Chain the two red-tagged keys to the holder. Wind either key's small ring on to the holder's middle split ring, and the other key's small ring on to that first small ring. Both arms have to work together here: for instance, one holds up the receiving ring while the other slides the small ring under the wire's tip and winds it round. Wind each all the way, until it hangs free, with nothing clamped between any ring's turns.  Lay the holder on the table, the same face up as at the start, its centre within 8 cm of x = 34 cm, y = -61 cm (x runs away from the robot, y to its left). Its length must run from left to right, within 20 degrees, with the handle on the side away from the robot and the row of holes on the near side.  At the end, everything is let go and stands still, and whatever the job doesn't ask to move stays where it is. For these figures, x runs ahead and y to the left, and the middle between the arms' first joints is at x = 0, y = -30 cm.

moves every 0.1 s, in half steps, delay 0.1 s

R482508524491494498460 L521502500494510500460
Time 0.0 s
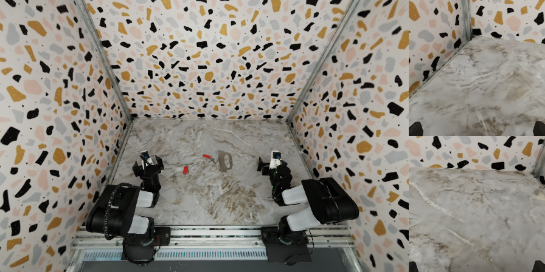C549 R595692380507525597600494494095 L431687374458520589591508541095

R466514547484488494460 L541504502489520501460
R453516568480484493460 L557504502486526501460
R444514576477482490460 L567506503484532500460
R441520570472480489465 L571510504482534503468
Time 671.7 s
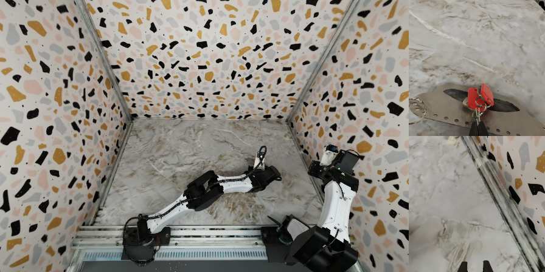C549 R634667352527572564592502460013 L580702376524547585597488479002

L495488458487500494499
L500470470492500491499
L501464474495500490499
L506458478496498489499
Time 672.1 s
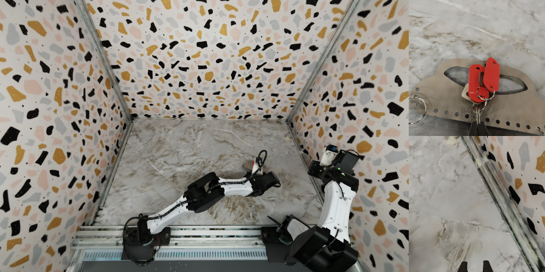C549 R634667352527572564592502460013 L578709370523556580597491479002

L506460478496498489499
L506460481498500490499
L506460484499500489499
L505462486499500489499
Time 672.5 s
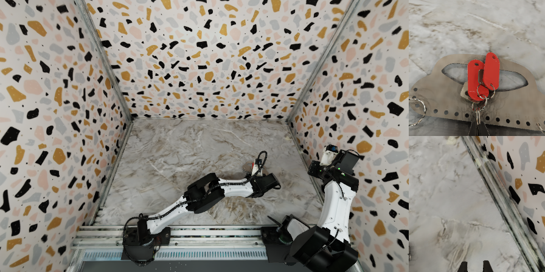C549 R634667352527572564592502460013 L577711367523559577597490479002

L506462487499498489499
L508464485499500489499
L509462487501500490499
L509460490502500491499
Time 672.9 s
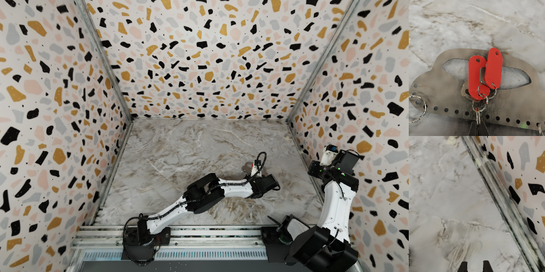C549 R634667352527572564592502460013 L577712366523561576597489479002

L509458492502500491500
L510458495502500491500
L510458495502500491499
L510456495502500491499
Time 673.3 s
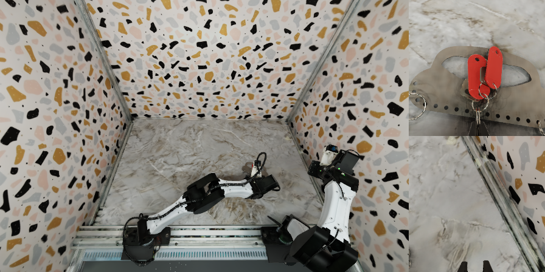C549 R634667352527572564592502460013 L577712365523561576597489479002

L510458495504500493499
L508466499504498493499
L506480502504498496499
L502492504
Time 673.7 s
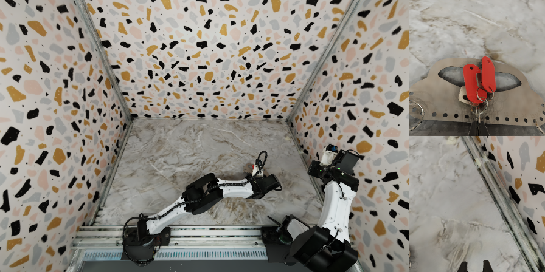C549 R634667352527572564592502460013 L578708364525560576597486479002

L500496506
L500496506
L500496506
L500496506
L500496506
L499500504
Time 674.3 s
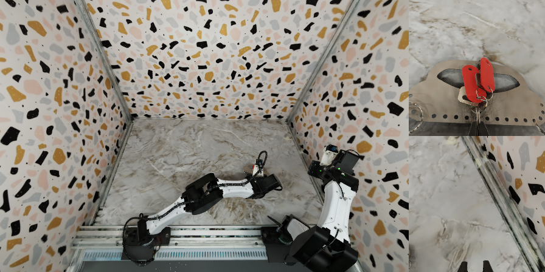C549 R634667352527572564592502460013 L578707364525560576597486479002

L499502504
L499504501
L499504501
L499506501
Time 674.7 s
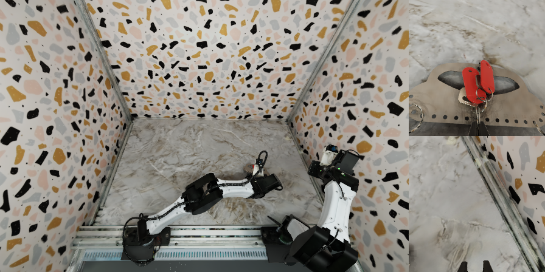C549 R634667352527572564592502460013 L578706365525559577597486479002

L500506500
L500506500
L500506500
L500506500
L500504500
L500504500
L498514496497502500499
L498524490493502502499
L496532486490502502499
L495540485489502504499
L495544482488504505499
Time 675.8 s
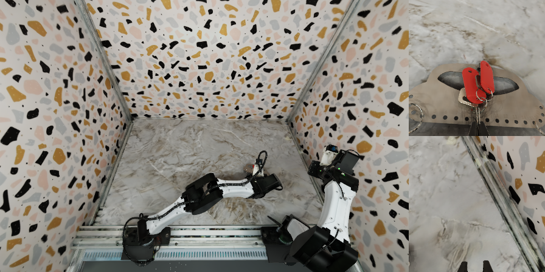C549 R634667352527572564592502460013 L578706365525559577597484480002

L495548482488504505499
L496552480486506507499
L496554480488506508499
L497554482486506509499
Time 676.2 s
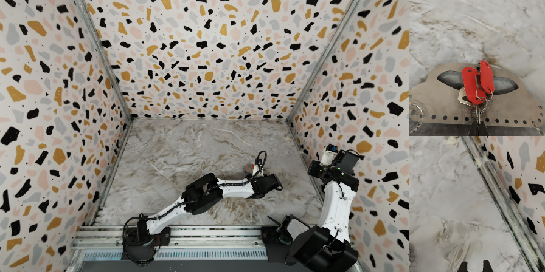C549 R634667352527572564592502460013 L578707364526559576597483481002

L500556482486506509499
L506554481488506508499
L513544482489506506499
L513536482489506506499
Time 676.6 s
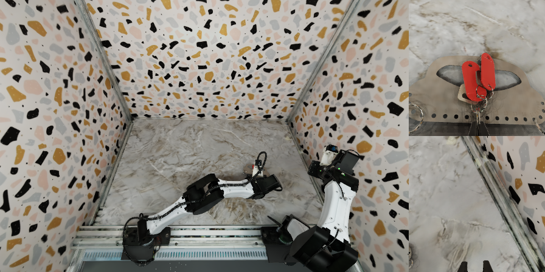C549 R634667352527572564592502460013 L578710364525561575597484481002

L516532482490506505499
L516534482491506508499
L517538483491506508499
L510540482491506508499
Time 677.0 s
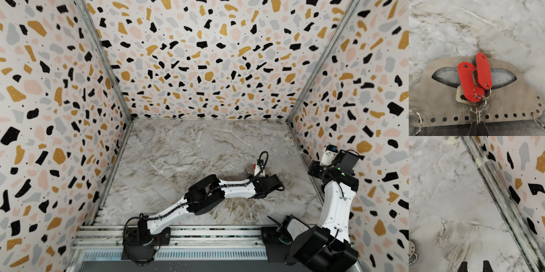C549 R634667352527572564592502460013 L581709364526561575597483481002

L503540481491506508499
L497538482491506508499
L499536483491506508499
L500536482491506508499
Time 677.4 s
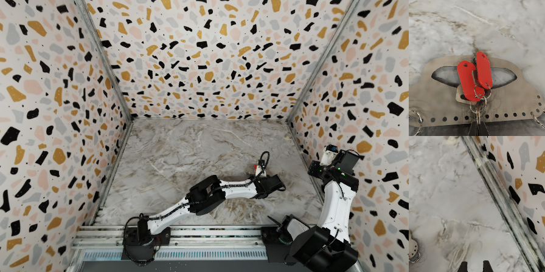C549 R634667352527572564592502460013 L582709364525561575597483481002

L500536482491506508499
L500532484492504506499
L501522487495504503499
L501512493
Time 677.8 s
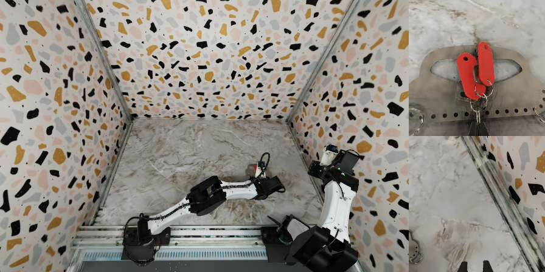C549 R634667352527572564592502460013 L582712363525563573597485480002

L498510496
L497510497
L497510497
L497510497
L497510497
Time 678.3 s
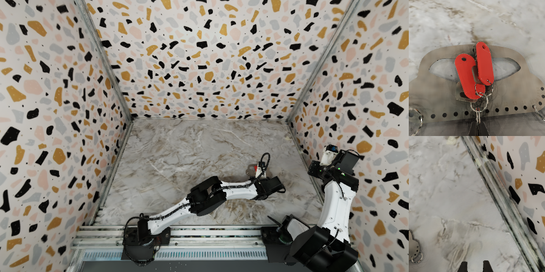C549 R634667352527572564592502460013 L583713362526564573597484480002

L496510499
L494510498
L494510498
L494508500
L493508499
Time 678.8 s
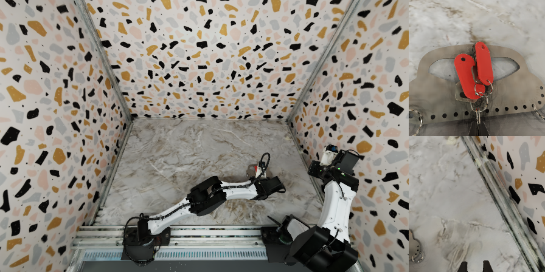C549 R634667352527572564592502460013 L583713362527563573596483479002

L493508499
L493508499499500504514
L493508499499500504513
L493506499499500504509
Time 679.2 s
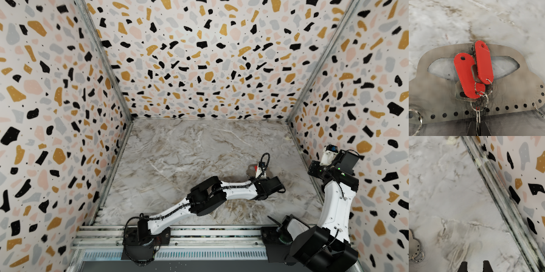C549 R634667352527572564592502460013 L583714362527564572596484479009

L499496504
L499496504
L499496504
L494488495
L492480485
L489470479
L487462472
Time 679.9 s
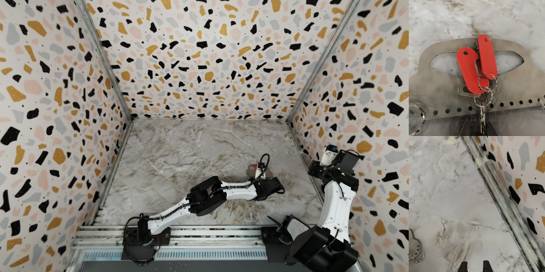C549 R634667352527572564592502460013 L582714361526565572596484479014

L490450475
L493438481
L496422489
L501408496504496493500
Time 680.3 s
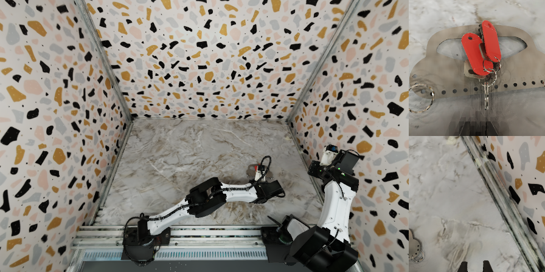C549 R634667352527572564592502460013 L580714357523568570597489478014

L506394500506496490500
L513380503508496485500
L520380507509496481500
L523382510510496477500
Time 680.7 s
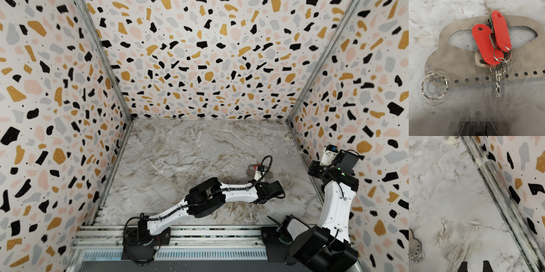C549 R634667352527572564592502460013 L577713355519570569597494478014

L523392510510496477500
L523400510511496478500
L523406510511496478500
L525406511511496478500
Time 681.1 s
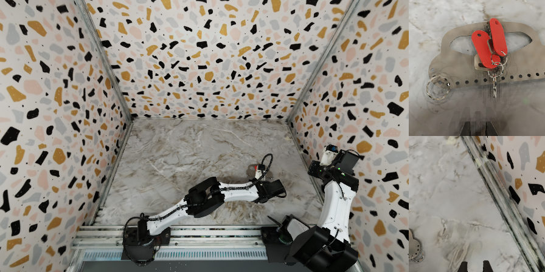C549 R634667352527572564592502460013 L577711355520570569597494478014

L523412510510496480500
L518432510509496484500
L506466508507496493500
L498500506
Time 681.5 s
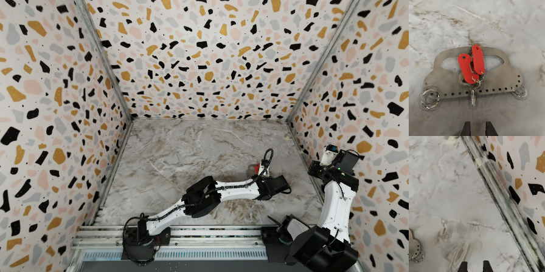C549 R634667352527572564592502460013 L581698356526566571596484479014

L495518503
L496520502
L496520502
L497520500
